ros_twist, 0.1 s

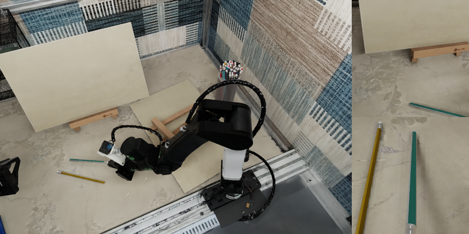R 232 44 57, 52 67 -54, 80 -60 2, 5. L 227 268 261, 82 -36 -44, -32 -93 17, 21. Camera -209 -4 863, 54 -24 -81, -40 -92 0

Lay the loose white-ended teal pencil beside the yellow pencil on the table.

right_twist: {linear: {x: -0.003, y: -0.006, z: -0.036}, angular: {x: -0.04, y: 0.06, z: 0.01}}
right_gripper: {position: 0.002}
left_twist: {linear: {x: 0.000, y: 0.000, z: 0.000}, angular: {x: 0.00, y: 0.00, z: 0.00}}
left_gripper: {position: 0.020}
